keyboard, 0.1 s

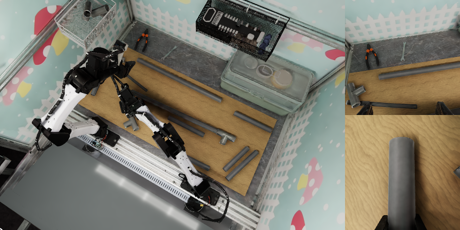R -264 1182 468, -45 81 38, 87 30 39, 27. L -202 861 553, 48 52 71, 81 6 -59, 60. Camera 1206, 0 95 32, 100 0 0

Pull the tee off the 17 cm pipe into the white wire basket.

R> d11 r7 s4 e3 j1 x27
